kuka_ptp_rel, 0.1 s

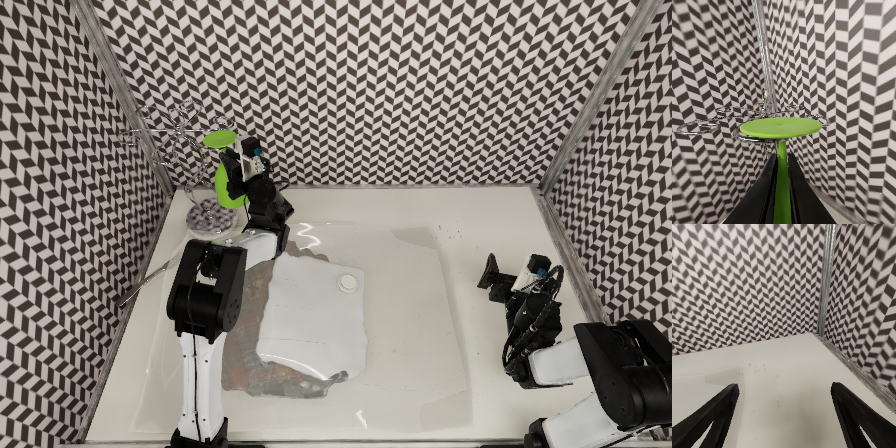R joints 4 90 12 76 14 5, 367 -323 149, 98 -19 -5, -19 -98 -7, 96. L joints -14 124 82 69 -55 29, 561 313 292, 69 68 24, 72 -68 -12, 9. Camera -109 67 878, 63 0 -78, 0 -100 0

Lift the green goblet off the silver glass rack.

L: PTP_REL {A1 0.00, A2 -0.05, A3 -0.06, A4 -0.05, A5 0.03, A6 -0.14}
L: GRIP(0.0)
